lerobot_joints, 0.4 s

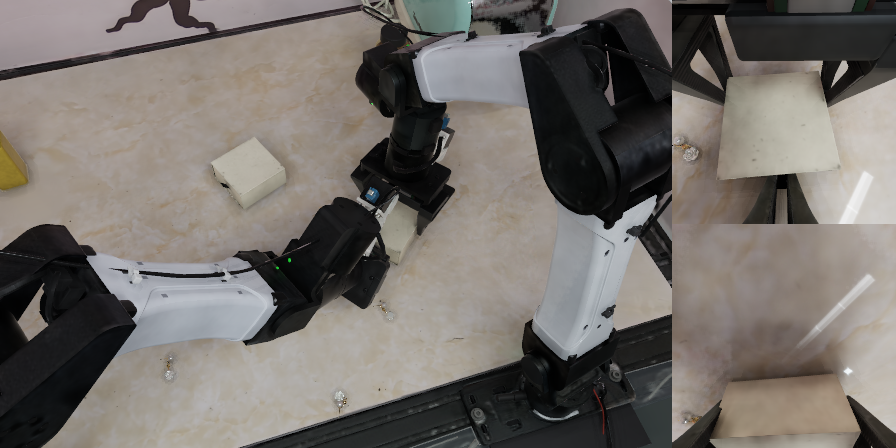R joints 14 105 67 -56 -8 65, 290 -216 26, -10 11 -99, -79 -61 1, 79. L joints -66 118 65 11 -10 -10, 238 -157 30, 46 -60 -66, -79 -61 0, 9. Camera -107 -4 700, 50 -16 -85, -29 -96 0
{"right_j1.pos": 14.3, "right_j2.pos": 105.4, "right_j3.pos": 67.1, "right_j4.pos": -55.7, "right_j5.pos": -7.6, "right_j6.pos": 64.7, "right_grip.pos": 84, "left_j1.pos": -65.8, "left_j2.pos": 117.5, "left_j3.pos": 65.3, "left_j4.pos": 10.7, "left_j5.pos": -9.7, "left_j6.pos": -9.5, "left_grip.pos": 10}

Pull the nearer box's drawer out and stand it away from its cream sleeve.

{"right_j1.pos": 14.3, "right_j2.pos": 103.4, "right_j3.pos": 70.1, "right_j4.pos": -60.7, "right_j5.pos": -7.6, "right_j6.pos": 64.7, "right_grip.pos": 79, "left_j1.pos": -67.2, "left_j2.pos": 107.8, "left_j3.pos": 58.1, "left_j4.pos": 8.0, "left_j5.pos": -10.8, "left_j6.pos": -10.3, "left_grip.pos": 6}
